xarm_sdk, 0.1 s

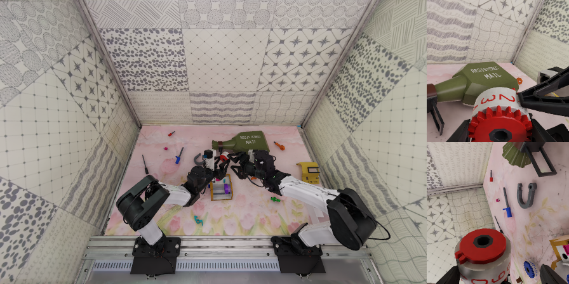R 326 -29 178, 58 71 -39, -29 -27 -92, 73. L 333 11 182, 76 -65 -4, -60 -72 33, 54. Camera -128 62 882, 63 0 -77, 0 -100 0
right.set_servo_cartesian([325.6, -28.6, 178.5, -113.0, 2.9, -40.6])
right.set_gripper_position(673)
left.set_servo_cartesian([333.3, 10.9, 181.5, 96.7, -70.3, 43.0])
left.set_gripper_position(493)

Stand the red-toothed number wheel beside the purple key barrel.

right.set_servo_cartesian([334.2, -19.9, 188.9, -110.3, 2.7, -41.2])
right.set_gripper_position(675)
left.set_servo_cartesian([333.5, 11.3, 181.7, 96.5, -70.4, 43.1])
left.set_gripper_position(120)
